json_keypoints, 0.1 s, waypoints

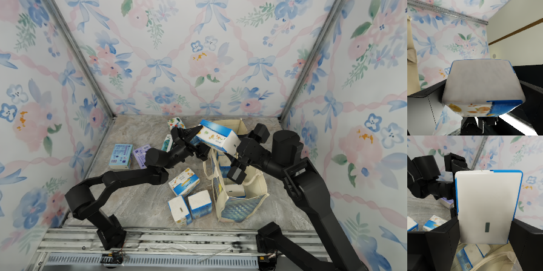R 216 -133 403, 65 69 -32, 75 -51 42, 52. L 275 -57 385, 32 -79 53, -12 52 85, 85. Camera -126 -51 867, 63 1 -77, 3 -100 1
{"right": {"points": [137.8, -215.8, 442.0, 189.2, -115.1, 388.2, 242.7, -151.7, 418.5]}, "left": {"points": [237.4, 37.6, 321.4, 269.1, -29.5, 429.4, 281.4, -84.4, 340.3]}}

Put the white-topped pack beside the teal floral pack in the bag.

{"right": {"points": [135.9, -214.4, 439.2, 202.2, -123.5, 394.7, 225.5, -139.4, 408.0]}, "left": {"points": [231.6, 57.2, 306.2, 263.3, -9.7, 414.4, 276.2, -64.5, 325.3]}}
